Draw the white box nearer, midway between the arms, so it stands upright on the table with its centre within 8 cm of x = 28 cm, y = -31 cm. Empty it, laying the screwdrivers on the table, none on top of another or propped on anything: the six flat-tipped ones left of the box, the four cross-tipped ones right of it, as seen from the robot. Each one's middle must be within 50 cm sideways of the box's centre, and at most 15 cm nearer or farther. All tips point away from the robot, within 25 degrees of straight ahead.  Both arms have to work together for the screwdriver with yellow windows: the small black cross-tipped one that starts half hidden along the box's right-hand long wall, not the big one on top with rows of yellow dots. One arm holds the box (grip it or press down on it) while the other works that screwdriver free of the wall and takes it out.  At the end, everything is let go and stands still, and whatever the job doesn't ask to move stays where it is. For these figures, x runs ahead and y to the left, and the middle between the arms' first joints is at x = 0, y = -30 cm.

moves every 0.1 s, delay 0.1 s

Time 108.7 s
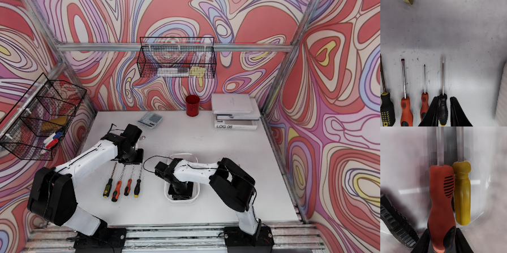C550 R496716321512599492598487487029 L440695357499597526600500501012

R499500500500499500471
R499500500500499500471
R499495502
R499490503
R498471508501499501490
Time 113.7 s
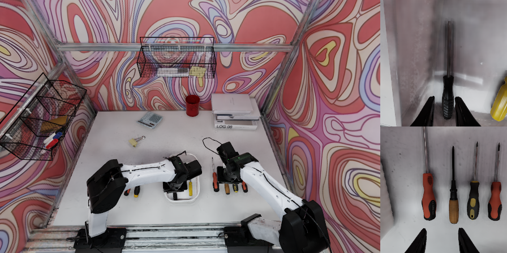C550 R548693337497596528600504497038 L484713330482597516597515517024

R520495496504495495500 L501517501
R508504497499495496500 L500514499
R501506498498496498540 L500510497
R500505499498498499540 L498509496
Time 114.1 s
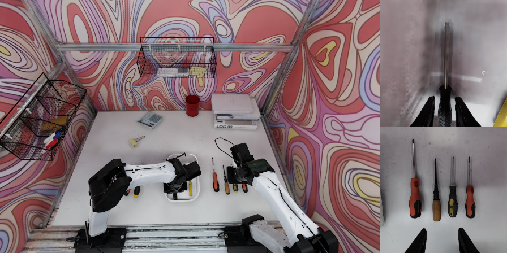C550 R553690336500595532600500500047 L485716332484597517598513518024

R500504500499499499536 L497507495
R499504500499499500514 L496507495
R499504500499500500508 L496507495
R499503501 L496507494
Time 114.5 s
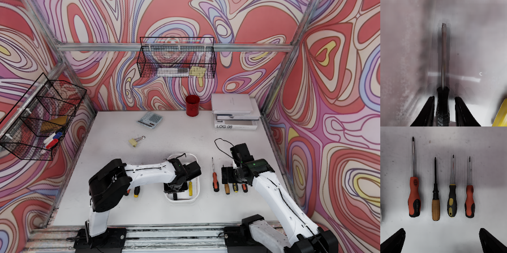C550 R553691336500595532600500502091 L485717332485597517598512518024

R499502501 L496506495
L498503497
R499499502
R499499502
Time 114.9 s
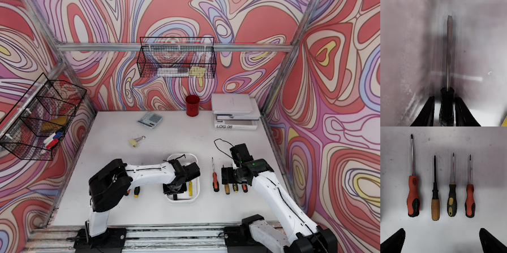C550 R553692336500595531600499502091 L484718331484597516597513518024

hold
hold
hold
hold
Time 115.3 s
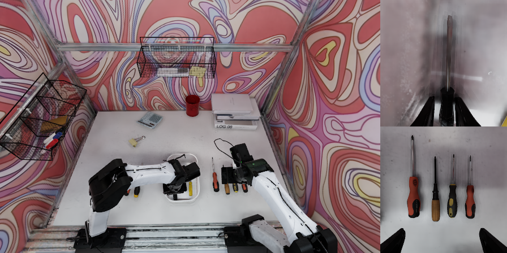C550 R553692336500595531600500502091 L484718331484598515597513518024

L500500500500500500476
L500500500500500500476
L499500499500500501487
L499500500500500501488
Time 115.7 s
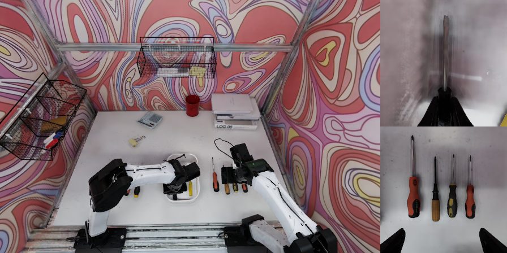C550 R553692336500595531600500502091 L484718331485598515598512518014

L499500500500500501488
L500495500
L500490501
L503470504500501500490
L506451507501502499490
L508428511503504497490
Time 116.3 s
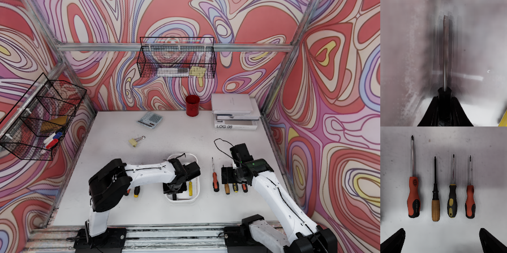C550 R553692336500595531600500502091 L485714332484598515598513518014

L505413512503505496490
L485418510503506496490
L466430509504507496490
L436459506503508498490
